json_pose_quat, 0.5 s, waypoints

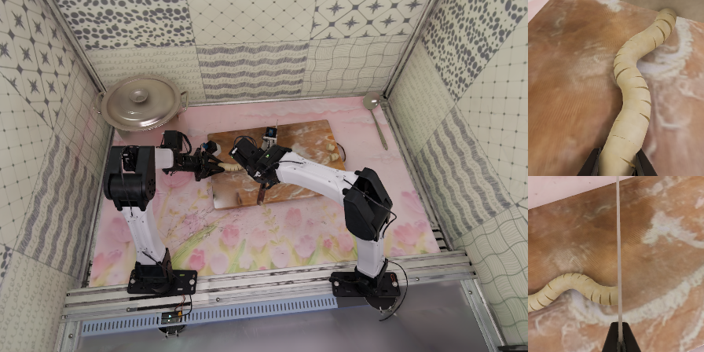R 339 -7 138, 64 -11 -76, -17 -98 0, 3. L 390 163 34, 23 -85 -48, -97 -26 0, 26. Camera -185 20 944, 51 -1 -86, 1 -100 2
{"right": {"position": [0.339, -0.007, 0.138], "rotation": [0.029, 0.935, -0.082, 0.344], "gripper": 0.003}, "left": {"position": [0.390, 0.163, 0.034], "rotation": [0.310, 0.684, -0.523, 0.402], "gripper": 0.026}}

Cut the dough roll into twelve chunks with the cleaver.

{"right": {"position": [0.337, -0.024, 0.148], "rotation": [0.046, 0.936, -0.085, 0.338], "gripper": 0.000}, "left": {"position": [0.390, 0.162, 0.034], "gripper": 0.025}}
